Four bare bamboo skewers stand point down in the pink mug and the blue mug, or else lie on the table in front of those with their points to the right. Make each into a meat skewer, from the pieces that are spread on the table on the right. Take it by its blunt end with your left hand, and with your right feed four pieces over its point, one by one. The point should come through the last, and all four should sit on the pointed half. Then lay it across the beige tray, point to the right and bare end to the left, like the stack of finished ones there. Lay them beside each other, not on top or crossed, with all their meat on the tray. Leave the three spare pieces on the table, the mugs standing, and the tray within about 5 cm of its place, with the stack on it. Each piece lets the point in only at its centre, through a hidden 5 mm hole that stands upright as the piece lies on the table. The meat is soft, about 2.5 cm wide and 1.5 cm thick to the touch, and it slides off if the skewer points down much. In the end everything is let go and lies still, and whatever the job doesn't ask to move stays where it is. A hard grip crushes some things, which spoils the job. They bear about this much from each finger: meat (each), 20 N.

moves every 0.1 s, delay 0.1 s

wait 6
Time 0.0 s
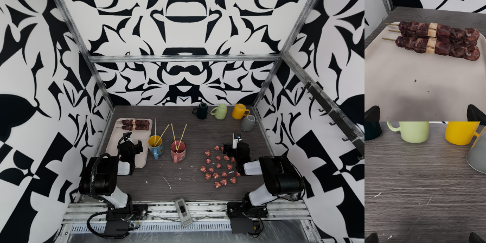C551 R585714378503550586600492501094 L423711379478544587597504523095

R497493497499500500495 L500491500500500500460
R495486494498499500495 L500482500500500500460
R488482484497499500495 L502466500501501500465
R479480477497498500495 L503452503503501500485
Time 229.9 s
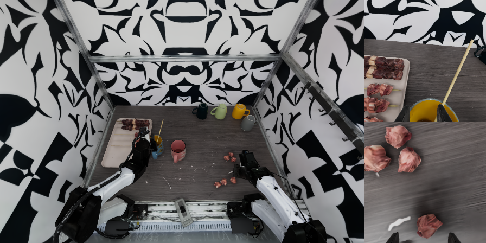C551 R587716333508591540598499483052 L462682374509528595600494492032

L519485506513518509500
L517487505513518509500
L514489504511516508500
L514490503510514507500
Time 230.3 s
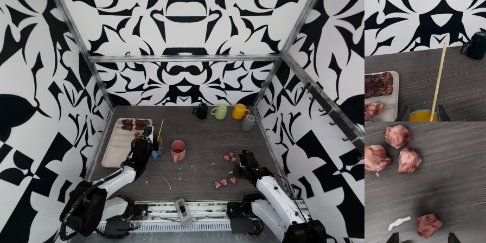C551 R587716333508591540598499483052 L465682376520524595598504479032

L514489502510512505500
L513489502509510504500
L511488504508508502500
L509486505508505500500
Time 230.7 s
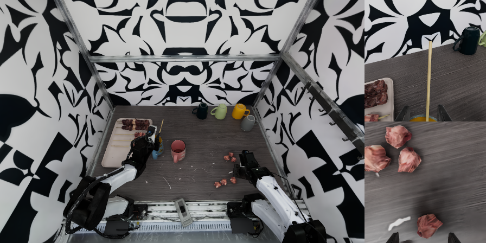C551 R587716333508591540598499483052 L468683377528523593594511469032

L507485506508503499500
L505482505508502498500
L504479504508502498500
L504478503508502497500
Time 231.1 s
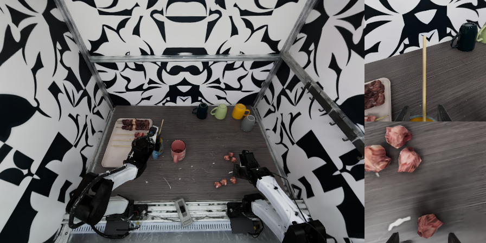C551 R587716333508591540598499483052 L469685378530524592594512467032

L504478503508502497500
L503479502508502497500
L502481502507501498500
L501486502506501499500
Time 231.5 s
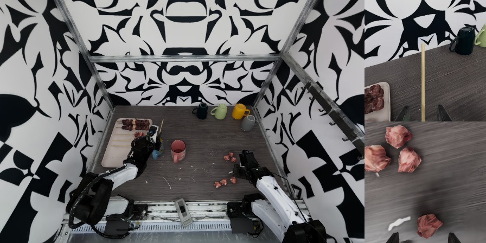C551 R587716333508591540598499483052 L470682378531521593593512466032

L500490501504500499500
L500494500
L500497499
hold
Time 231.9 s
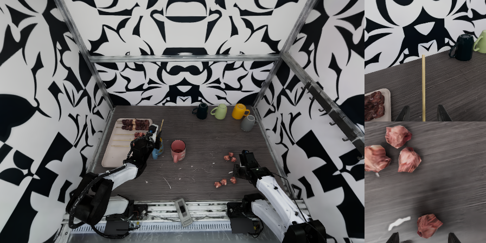C551 R587716333508591540598499483052 L470680379532517593593513466032

hold
hold
L500502500
L500503500
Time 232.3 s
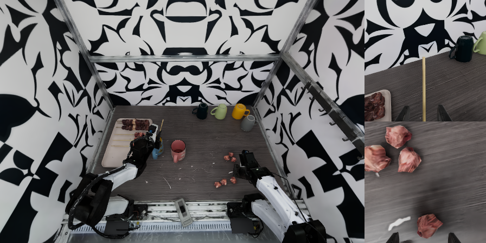C551 R587716333508591540598499483052 L470679379532516593593513466032

L499503500
L499503500
L500502500
L500502500
L500502500
L500502500
L500502500
L500502500
L500502500
L500502500
R501504500500500500495 L502503505
R503509500500500500495 L504504511
R504513500500500500495 L506505517
R503513502502500501495 L506503520
R501507506503499501495 L504498514
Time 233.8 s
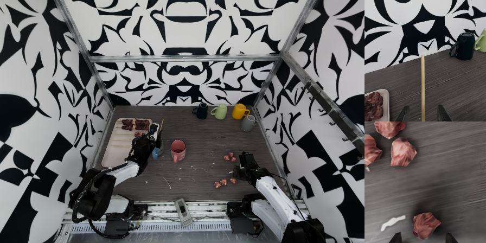C551 R588720331509592537598498482046 L471681382532519593593513466032

R500505507504499501495 L504496513
R499504508504499501495 L503496512
R499505507503499501495 L503497512
R499504506503499501500 L502498511
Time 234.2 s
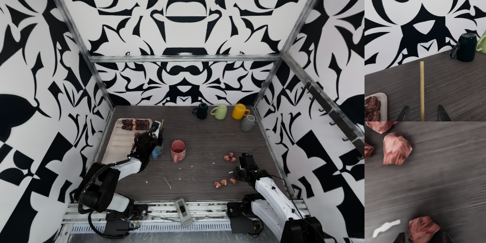C551 R588722331509592538598498482039 L473682385532519593593513466032

R499502507503499501500 L502497510
R499502506503499501500 L502497510
R499500506503499501500 L502498510
R499500505503499501500 L502499511
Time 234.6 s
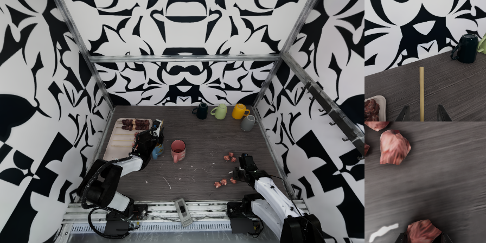C551 R588724331509592538598498481037 L474682388532518593593513466032

R499499505502499501500 L501499509
R499499505 L500498506
R499499504 L500498503
R499499504 L500497503
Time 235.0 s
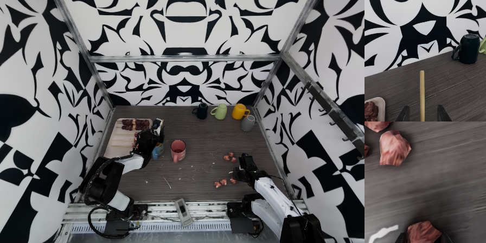C551 R588724332509592538598498481037 L474682390531518593593513466032

R498499503 L500497503
R498499503 L500498503
R499499502 L500498502
hold
